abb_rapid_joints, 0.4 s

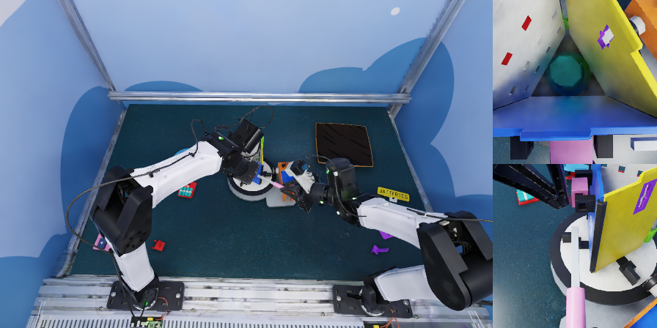R joints 24 81 31 15 -36 -20, 291 -79 120, 40 79 -47, 88 -47 -4, 11. L joints -40 103 82 -45 -5 -10, 337 44 134, 36 -19 -91, -48 -88 -1, 9. Camera -123 27 847, 57 2 -82, 2 -100 0
T_ROB_R: MoveAbsJ [24.1,80.8,30.6,14.9,-35.5,-19.9], vmax, fine, tool0;
T_ROB_R: g_MoveTo 11.4;
T_ROB_L: MoveAbsJ [-39.9,103.2,81.8,-45.1,-5.1,-9.8], vmax, fine, tool0;
T_ROB_L: g_MoveTo 9.0;

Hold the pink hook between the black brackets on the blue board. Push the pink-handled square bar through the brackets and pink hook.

T_ROB_R: MoveAbsJ [23.4,80.7,30.8,16.4,-35.9,-19.6], vmax, fine, tool0;
T_ROB_R: g_MoveTo 0.0;
T_ROB_L: MoveAbsJ [-40.1,104.7,83.5,-46.8,-5.3,-10.3], vmax, fine, tool0;
T_ROB_L: g_MoveTo 0.0;
